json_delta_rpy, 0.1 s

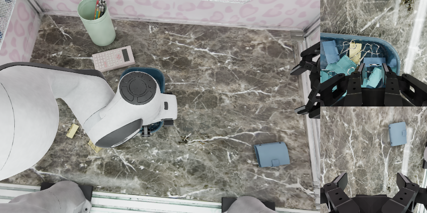R 335 -305 313, 1 1 -100, -100 -2 -1, 85. L 292 53 70, 3 1 -100, -99 -11 -3, 30. Camera 147 -3 754, 28 2 -96, 8 -100 0

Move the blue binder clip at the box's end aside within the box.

{"left": {"position": {"x": -0.3, "y": -0.1, "z": 0.1}, "rotation": {"roll": -0.1, "pitch": 0.1, "yaw": 0.3}, "grip": 0.36}}
